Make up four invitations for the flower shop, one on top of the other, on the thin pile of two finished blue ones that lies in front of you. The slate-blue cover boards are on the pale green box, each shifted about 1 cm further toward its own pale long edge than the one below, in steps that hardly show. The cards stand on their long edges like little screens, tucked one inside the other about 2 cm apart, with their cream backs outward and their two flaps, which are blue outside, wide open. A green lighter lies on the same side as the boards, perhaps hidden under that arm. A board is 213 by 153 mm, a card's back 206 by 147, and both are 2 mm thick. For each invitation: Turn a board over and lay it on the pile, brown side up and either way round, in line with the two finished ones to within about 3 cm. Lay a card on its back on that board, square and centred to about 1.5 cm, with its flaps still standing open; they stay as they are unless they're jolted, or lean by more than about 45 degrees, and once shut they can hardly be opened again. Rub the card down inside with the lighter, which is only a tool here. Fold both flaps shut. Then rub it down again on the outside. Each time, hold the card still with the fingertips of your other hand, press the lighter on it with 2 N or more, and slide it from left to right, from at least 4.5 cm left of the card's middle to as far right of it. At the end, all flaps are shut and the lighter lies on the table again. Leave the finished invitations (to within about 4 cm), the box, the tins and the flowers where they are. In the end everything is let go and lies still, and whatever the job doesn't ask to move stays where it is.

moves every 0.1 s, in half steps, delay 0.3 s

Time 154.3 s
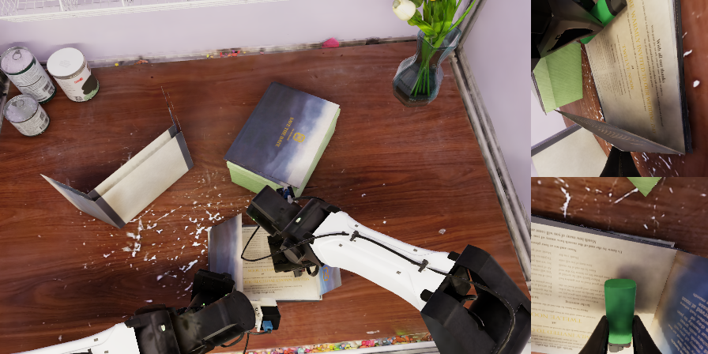C564 R507708306497599513598500522023 L476699294519571568480570432000

R532398494508490492490 L560468504514496475500
R543404487507488490490 L552468503511494477500
R551406483505488488490 L546470503511494477500
R553392483507486488490 L548476499511494479500
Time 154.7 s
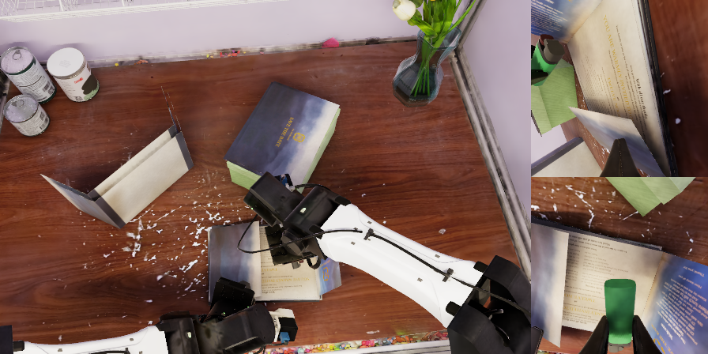C564 R506695308494599516597502525023 L484704292523571567477570433000

R547402487508488492490 L542474502509494481500
R575424486507492490490 L536474506509494481500
R603450482503494488490 L531472510511494479500
R623460481501494488490 L531476510511494481500
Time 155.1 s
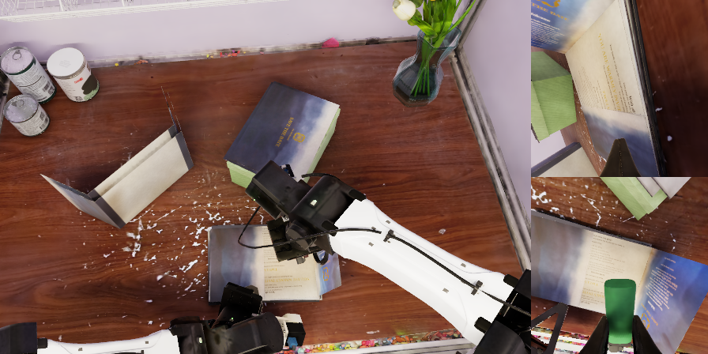C564 R507684307493598517595501530023 L487707290524570567478571433000

R603470482501494488490 L527478510511494483500
R597482478499494490490 L522482507509496485500
R596496476497492490490 L520482507509496485500
R612504473495494490490 L520486507509496485500
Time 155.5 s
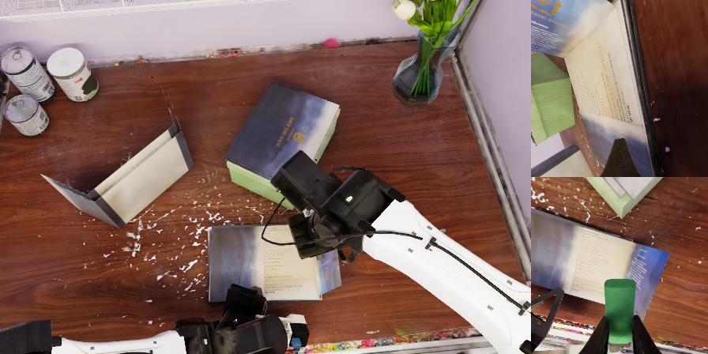C564 R517677307494598519595500531023 L489708290525570567479572433000

R591496479498494494490 L516486505509496486500
R584504477498492494490 L508490504507496490500
R582518475496492494490 L502490504506496494500
R590530473494492494490 L498494504506496496500
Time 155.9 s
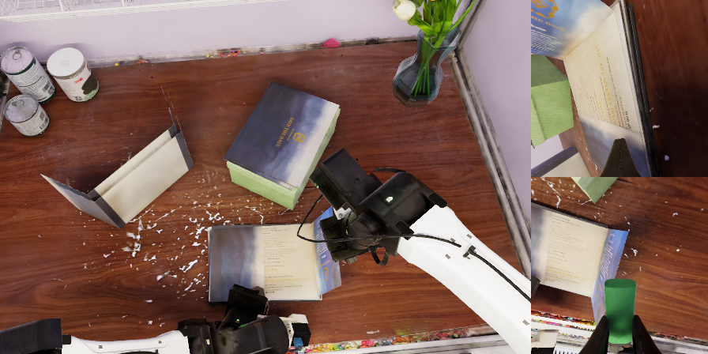C564 R530678306497598517595498531023 L490709291525569568480572434000

R551542481494494496490 L492498502504496500500
R505550488498492498490 L486502501504496504500
R470560492498490498490 L482506501502496506500
R476544495498494498490 L482506499502496506500
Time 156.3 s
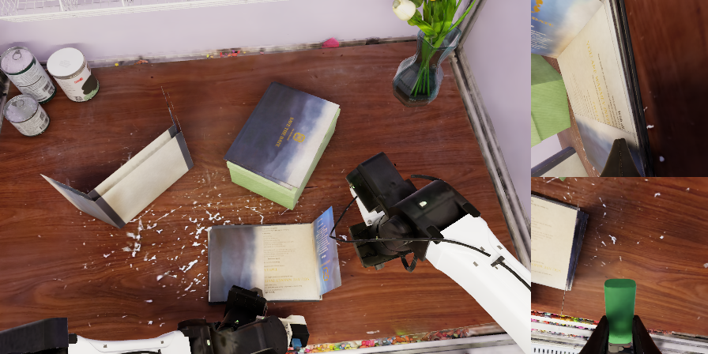C564 R542683304499599514595497531023 L489711290524570567479572433000

R464522500 L482504499502496506500
R448500505 L484504499502496506500
R446494505 L484504499502496506500
R437482510 L484504499502496506500
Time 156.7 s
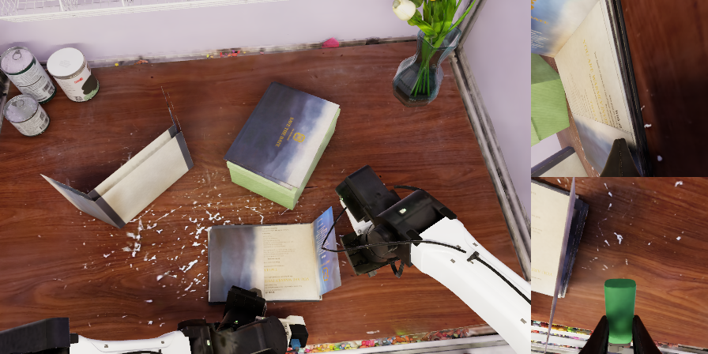C564 R538692303499599512593496536023 L488711290524570567479572433000

R439476512504506500490 L484504499502496506500
R451476507504506498490 L484504499502496504500
R452490505504506498490 L488504497
R452502503502506496490 L490504497
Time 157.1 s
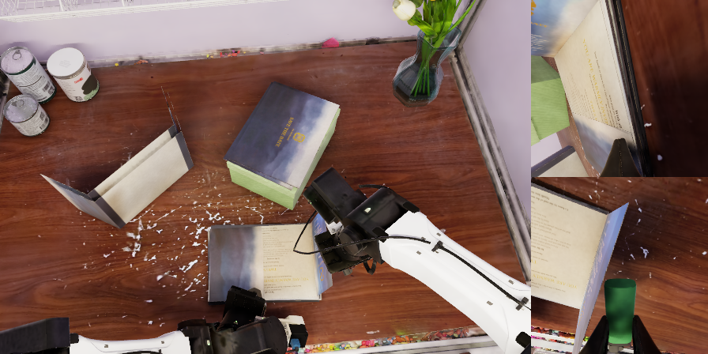C564 R526694304498599512593498537023 L488711290523570568479572433000

R468502504502506494490 L494502498
R464512506504506494490
R463518508506506496490
R471512508506506496490
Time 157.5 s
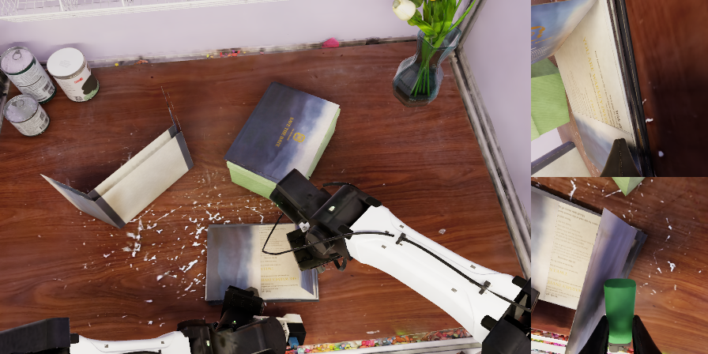C564 R514695305497599511593499537023 L486711291521569569480572434000

R457504507506508496490
R446490507508512498490
R430484506508516498490
R458486502506512496490
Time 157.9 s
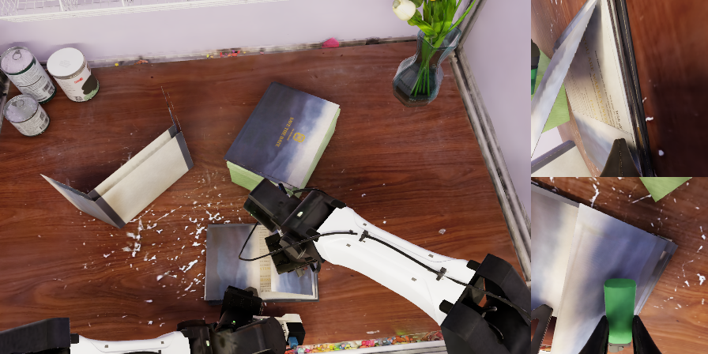C564 R506701305497599511593499536023 L486711291521569569480572434000

R466488502504516492490
R466486500503518490490
R446484503505520490490
R462484496505514490490
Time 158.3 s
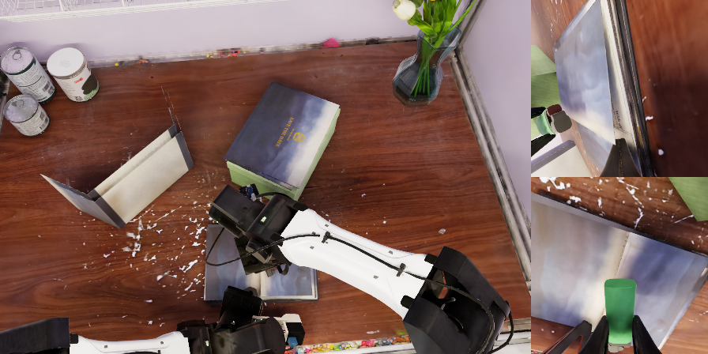C564 R493701304494599513595501532023 L486711291521569569480572434000

R474494494503514490490
R488498497503516488490
R490500503503514488490
R504506502503510488490
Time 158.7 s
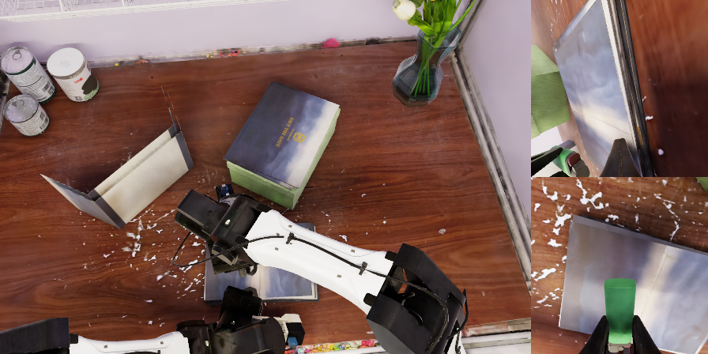C564 R480702304494599514596502526023 L486711291521569569480572434000

R518510501503506488490
R528510506503504488490
R528514508505504490490
R528512506505502488490
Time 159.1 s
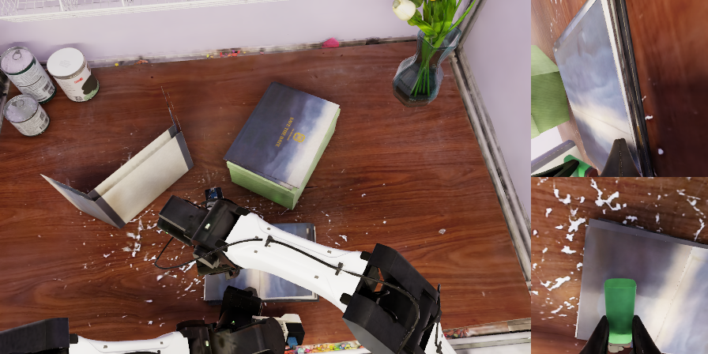C564 R475704304495599513598502521023 L486711291521569569480572434000

R524512503503502490490
R518506503502502492490
R516504501502500494490
R514504497500500494490
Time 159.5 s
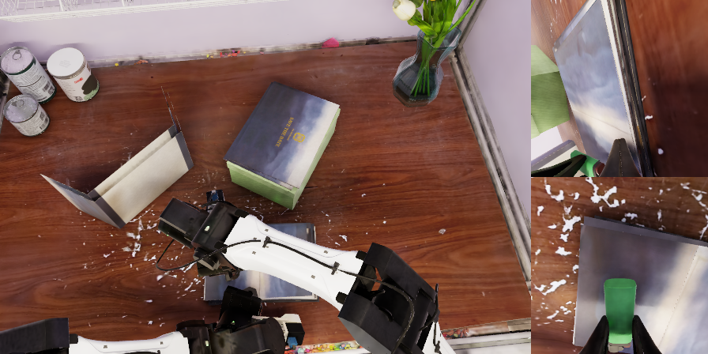C564 R475707304496599513598502520023 L486711291521569569480572434000

R514506495
R512508493498500496490
R514506493498500494490
R516504493496500494490
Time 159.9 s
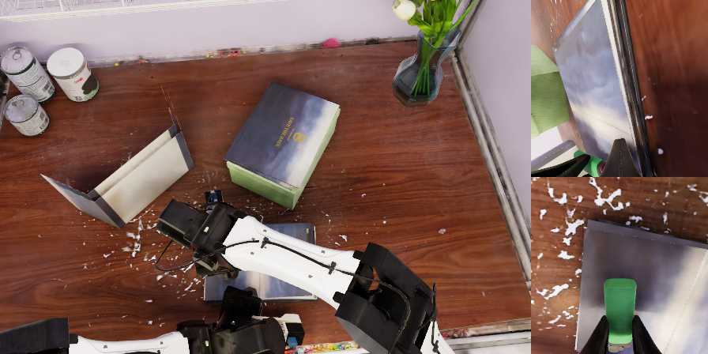C564 R473708304494599514598503520023 L486711291521569569480572434000

R516502493498500494490
R516502493498500494490
R516502495498500494490
R516502495498500494490
R516502493498500494490
R516502495498500494490
R514502495
R514498501 L486520491493502510500
R514494505502500496490 L471538482487504517500
R522494505502500494490 L457550477484506525500
R530496504503500490490 L444560473482506531500
R534498504503500488490 L440560472482506533500
R540498504501500486490 L436562472482504535500
R546498503501500482490 L432562472482504537500
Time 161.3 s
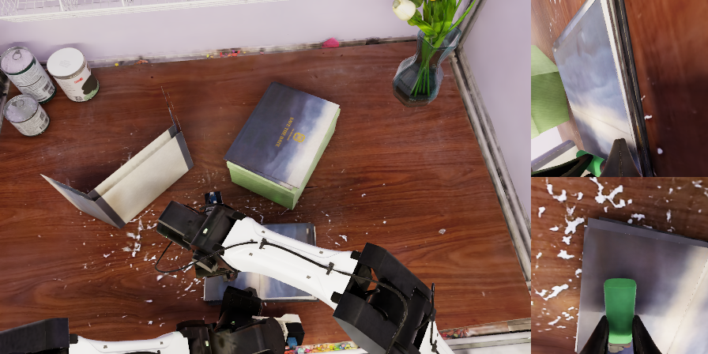C564 R473709304494599514598503520023 L486711291520569569479572434000

R552500503501500480490 L427564474482504539500
R558500501499500478490 L421564473482502541500
R564500500499500476490 L417566473481502543500
R568502498500500474490 L415566473481502545500
R574502498500500470490 L411568473481502545500
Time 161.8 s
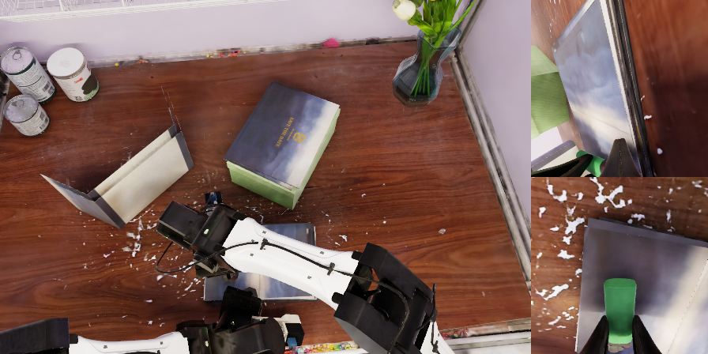C564 R473709304494599514598503520023 L486711291521569569479572434000

R580502497498500470490 L412568471481502545500
R586504497498500468490 L414566471481502545500
R592504497498500468490 L416564471481502545500
R594504500498500468490 L415564473481502545500
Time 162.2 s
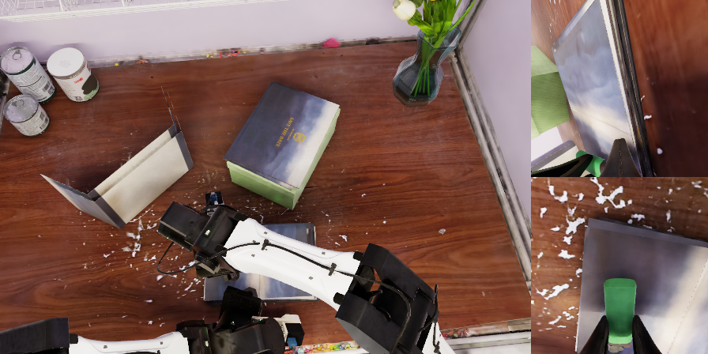C564 R473708304493599514598504520023 L486711291521569569479572434000

R596504500496500468490 L413566473481502545500
R596504500496500468490 L411566473481502545500
R596504502496500468490 L411566473483502545500
R598504502496500468490 L413566473483502545500
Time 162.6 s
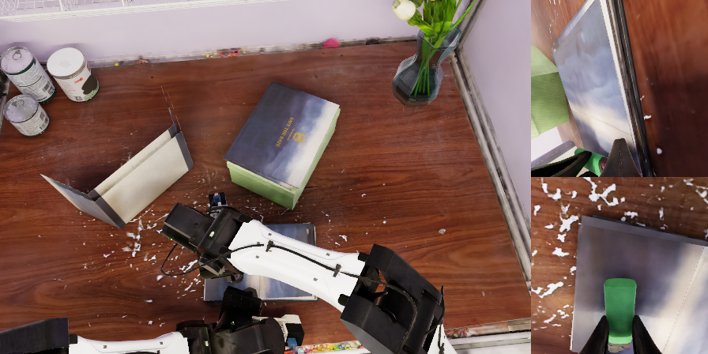C564 R475708303493599515598504520023 L486711291521569569479572434000

R598504502498500468490 L415564473483502545500
R598504502498498468490 L415564475483502545500
R598502504498498468490 L413564475483502545500
R596502504498500468490 L413566475483502545500
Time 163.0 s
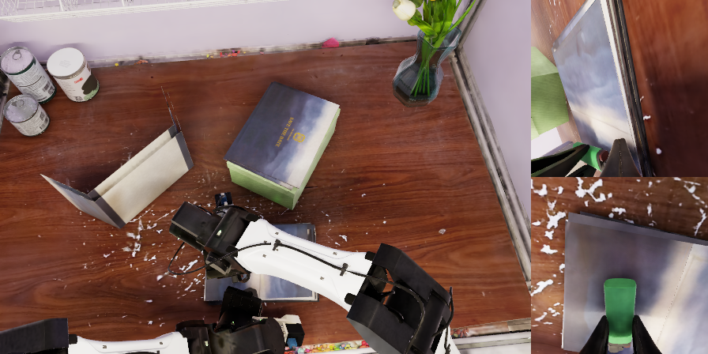C564 R478709303493599514598504519023 L486711291521569569479572434000

R596502504498500468490 L413564475483502545500
R596502504498500468490 L413564475483502545500
R598502504498500468490 L413564475483502545500
R598502504498500470490 L413564475483500545500
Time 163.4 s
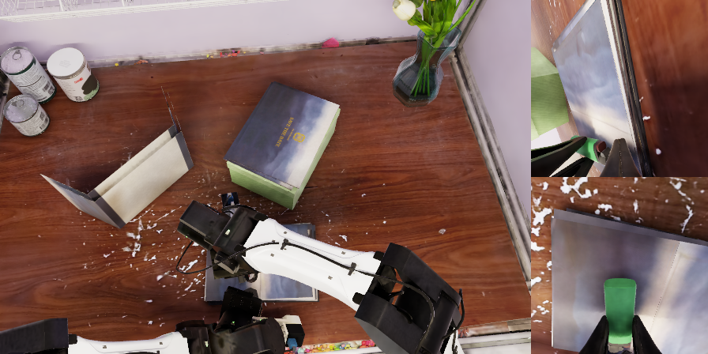C564 R481709303494599514598503520023 L486711290521569569479572434000

R596502504498500470490 L413564475483500545500
R596502504500500470490 L413564475483500545500
R592502503500498470490 L411566475483500547500
R594502504500498470490 L409566475483500547500
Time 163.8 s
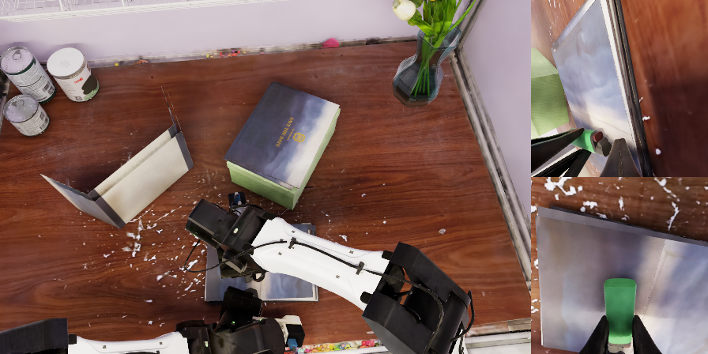C564 R484709304494599513598503519023 L486711290522570568479572434000

R600502504498498468490 L409568475483500547500
R604502502498500466490 L409568475483500547500
R610504503496500464490 L409568475483500547500
R616504503496500462490 L409568475483500547500
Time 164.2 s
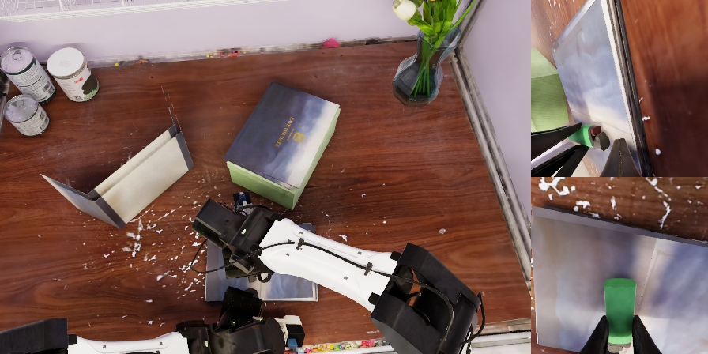C564 R486708304492599514598505520023 L486711290522570568479572434000

R620504503496500460490 L409568475483500547500
R608504500498498462490 L407568474483500547500
R600502500498498466490 L407568474483500547500
R598502498498498466490 L409566475483500547500
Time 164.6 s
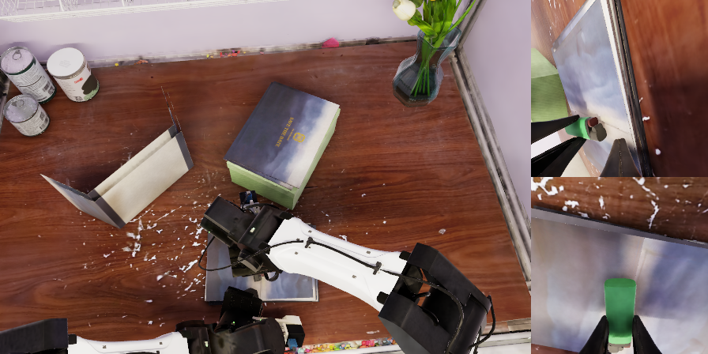C564 R489709304492599513598505519023 L486711290522570568479572434000

R598502498498500468490 L409566475483500547500
R596502498498500468490 L409566475483500547500
R596502498498500470490 L407568474483500547500
R594500500498500470490 L407568474483500547500
